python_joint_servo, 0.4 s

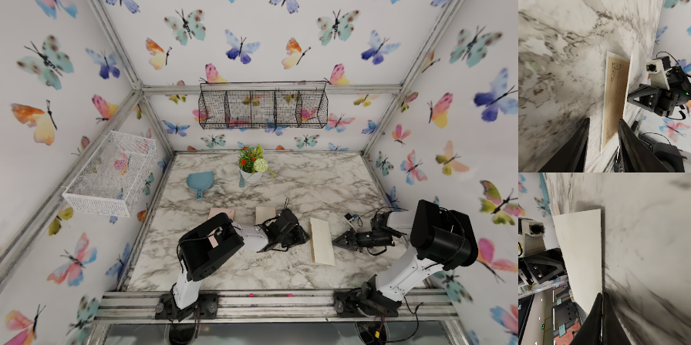R joints -26 107 41 -50 -50 -32, 208 -262 11, 9 81 -57, -6 -57 -82, 0. L joints -57 115 56 18 17 -69, 222 -125 27, 15 -76 -64, -1 -65 76, 35. Camera -52 60 796, 63 0 -77, -1 -100 0
right.servo_j([-0.456, 1.876, 0.710, -0.868, -0.867, -0.567])
right.gripper.move(0.000)
left.servo_j([-0.990, 2.013, 0.985, 0.307, 0.295, -1.197])
left.gripper.move(0.035)

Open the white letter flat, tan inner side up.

right.servo_j([-0.459, 1.870, 0.716, -0.882, -0.863, -0.578])
left.servo_j([-0.978, 1.973, 0.962, 0.326, 0.310, -1.174])
left.gripper.move(0.036)
